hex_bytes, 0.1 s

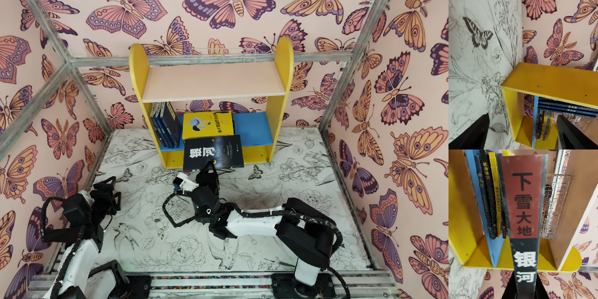R -55 637 454, 8 1 100, -6 -100 2, 13. L -412 728 427, 8 31 95, 2 -95 31, 75. Camera 882, -1 77 64, 100 1 0

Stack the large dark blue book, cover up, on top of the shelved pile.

7FF8038057F5801808FFF80080080080080080033A
